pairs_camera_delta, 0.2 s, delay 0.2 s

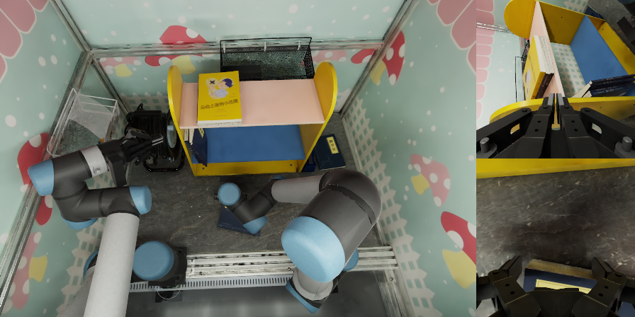R -29 179 1098, 1 22 98, 100 5 -2, 85. L -245 -57 735, 72 -36 60, -18 73 66, 4. Camera 1075, 1 -48 -88

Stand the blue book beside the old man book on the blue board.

R: position x=-2 y=+30 z=-50 rotation rx=-5.1 ry=+1.2 rz=+4.8 grip=+1 | L: position x=+0 y=+0 z=+0
